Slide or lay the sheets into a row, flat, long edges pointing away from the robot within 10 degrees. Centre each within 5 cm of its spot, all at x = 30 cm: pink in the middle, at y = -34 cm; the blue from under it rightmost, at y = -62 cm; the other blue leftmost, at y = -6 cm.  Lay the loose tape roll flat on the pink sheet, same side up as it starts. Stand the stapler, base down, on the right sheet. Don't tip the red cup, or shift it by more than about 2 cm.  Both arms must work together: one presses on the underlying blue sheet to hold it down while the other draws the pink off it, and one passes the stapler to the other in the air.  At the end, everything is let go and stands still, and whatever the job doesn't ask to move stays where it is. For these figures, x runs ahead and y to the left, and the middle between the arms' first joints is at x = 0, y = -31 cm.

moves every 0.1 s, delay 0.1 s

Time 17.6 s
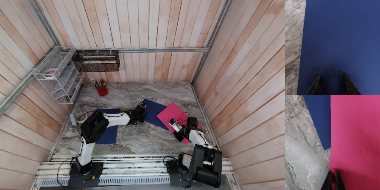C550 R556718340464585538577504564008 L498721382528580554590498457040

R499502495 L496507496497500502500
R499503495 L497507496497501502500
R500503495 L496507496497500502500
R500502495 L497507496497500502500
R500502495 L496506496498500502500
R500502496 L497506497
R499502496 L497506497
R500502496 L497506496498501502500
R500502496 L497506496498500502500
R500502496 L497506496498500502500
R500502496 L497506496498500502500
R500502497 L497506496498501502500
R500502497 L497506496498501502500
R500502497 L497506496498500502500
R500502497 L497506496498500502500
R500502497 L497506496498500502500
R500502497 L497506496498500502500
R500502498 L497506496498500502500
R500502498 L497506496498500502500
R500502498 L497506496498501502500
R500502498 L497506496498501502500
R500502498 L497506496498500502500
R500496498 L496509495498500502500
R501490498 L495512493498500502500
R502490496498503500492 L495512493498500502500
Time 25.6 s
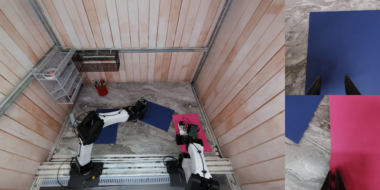C550 R562717333486587547599515502008 L498712382526581552590498457040

L499502499
L498504498
L498504498
L498513498
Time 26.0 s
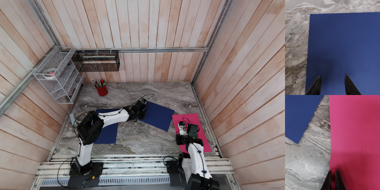C550 R562717333486587547599515502008 L498711382527581552590498457040

L498521498
L498524498
L498530497
L497530496
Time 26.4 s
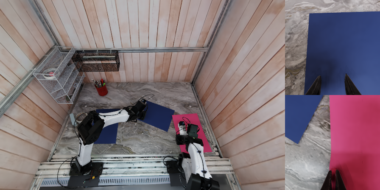C550 R562717333486587547599515502008 L498713382527581552590498457040

L498527496
L498523497
L499518498
L498518497
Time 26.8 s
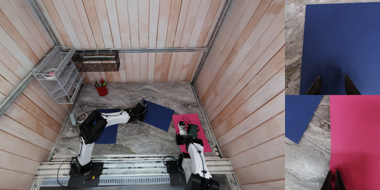C550 R562717333486587547599515502008 L498718382526582552590498457040

L498519496
L497522495
L497523495
L497520495
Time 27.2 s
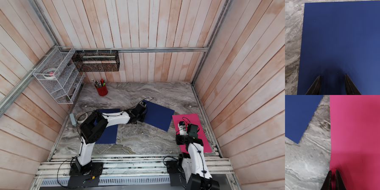C550 R562717333486587547599515502008 L498720382527581552590498457040

L498516496
L498514496
L497514496
L497514495
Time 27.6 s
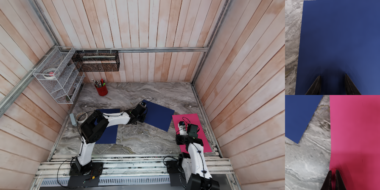C550 R562717333486587547599515502008 L498721382527581552590498457040

L497514495
L497514495
L497513495498500503500
L496513495497500503500
